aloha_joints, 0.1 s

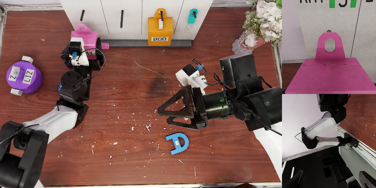R joints 18 85 83 -64 -71 35, 242 -69 313, -13 95 -30, -14 -31 -94, 90. L joints -20 114 51 61 -17 0, 514 172 163, 100 -4 -3, -5 -100 -1, 80. Camera 159 2 859, 24 -1 -97, -2 -100 1
[-0.348, 1.983, 0.895, 1.072, -0.305, 0.006, 0.83, 0.316, 1.479, 1.442, -1.113, -1.236, 0.614, 0.93]

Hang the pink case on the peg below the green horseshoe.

[-0.339, 1.972, 0.961, 1.013, -0.295, 0.009, 0.41, 0.316, 1.479, 1.442, -1.113, -1.236, 0.614, 0.94]
